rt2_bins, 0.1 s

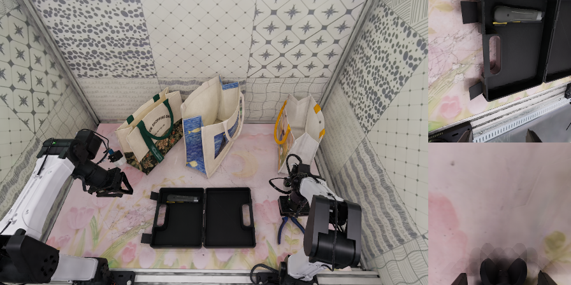R 236 -355 18, 0 0 -100, 0 -100 0, 55. L 223 228 218, -1 -46 -89, 0 -89 46, 43. Camera -112 -74 885, 63 2 -77, 1 -100 -1

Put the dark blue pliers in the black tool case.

0 128 128 128 128 128 128 105 128 128 128 128 128 128 141
